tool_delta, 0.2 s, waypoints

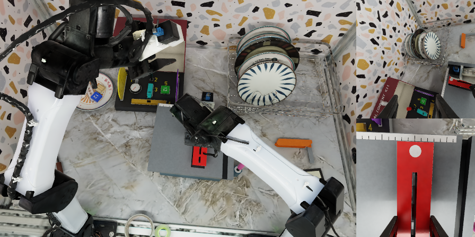R 79 715 286, 3 94 34, 99 1 -10, 39. L -19 444 379, 75 48 46, 25 44 -86, 48. Camera 887, 1 90 43, 100 -1 0

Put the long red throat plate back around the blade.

R499498506499499500461 L500500500500500500501
